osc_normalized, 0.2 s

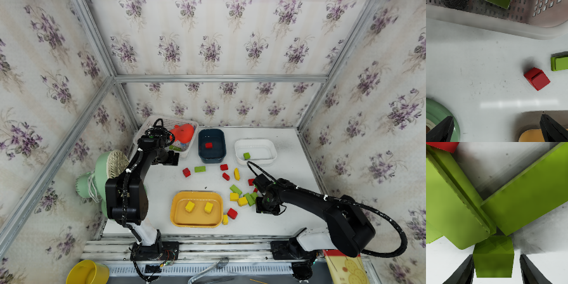R 164 -198 18, -1 -1 -100, -8 -100 1, 47. L 369 287 141, 26 -1 -97, -5 -100 0, 89. Camera -123 64 889, 64 -1 -77, -1 -100 1

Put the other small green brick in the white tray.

[-0.001, 0.000, 0.003, 0.000, 0.000, 0.000, -0.07, 0.000, 0.000, 0.000, 0.000, 0.000, 0.000, -1.00]
